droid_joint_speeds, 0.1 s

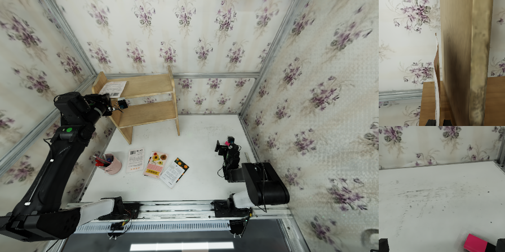R joints 1 89 12 64 6 3, 363 -317 113, 97 -9 -22, -10 -99 -3, 90. L joints 2 74 84 -15 -1 90, 418 320 455, 99 4 -10, -10 0 -100, 5. Camera -61 -62 796, 64 -2 -76, -2 -100 1

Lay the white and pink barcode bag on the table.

[0.00, 0.00, 0.00, 0.00, 0.00, 0.00, 0.00, -0.04, -0.14, -0.02, -0.13, -0.02, 0.00, 1.00]
